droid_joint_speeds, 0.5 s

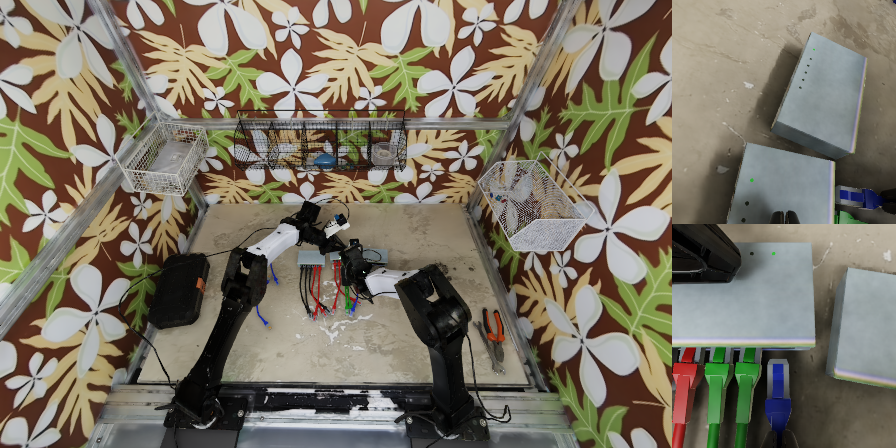R joints 32 117 66 -1 17 20, 429 -78 22, 63 9 -77, 13 -99 0, 6. L joints -22 153 131 -34 46 30, 511 -38 46, 5 -80 -59, -93 -25 26, 0. Camera -97 -48 886, 65 4 -76, 4 -100 -2

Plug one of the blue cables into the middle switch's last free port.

[-0.01, 0.02, 0.02, 0.00, -0.01, -0.01, 1.00, 0.00, 0.00, 0.00, 0.00, 0.00, 0.00, 1.00]
